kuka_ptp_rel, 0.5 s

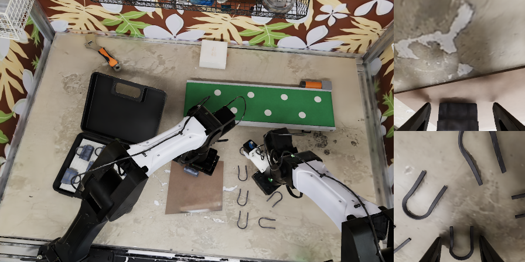R joints 18 96 49 -37 -3 -24, 269 -199 15, 9 9 -99, 68 -74 0, 46. L joints -45 134 107 -72 6 -27, 284 12 23, -20 7 -98, -30 -95 -1, 74. Camera 62 -3 875, 37 2 -93, 8 -100 1

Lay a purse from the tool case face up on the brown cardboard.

R: GRIP(45.6)
L: PTP_REL {A1 0.74, A2 5.64, A3 8.29, A4 -4.17, A5 0.90, A6 0.76}
L: GRIP(63.9)
